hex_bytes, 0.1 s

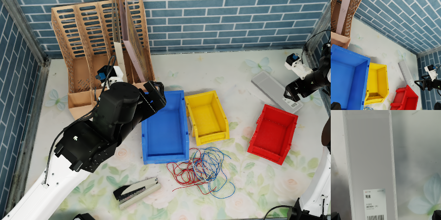R 467 892 632, -16 92 35, 84 -7 54, 88. L -54 613 418, 32 47 82, 75 -66 9, 88. Camera 979, -1 85 52, 100 1 0

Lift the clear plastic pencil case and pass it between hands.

7FC81180880F7EE7F50007F280A7EF7FA7EB7E1000
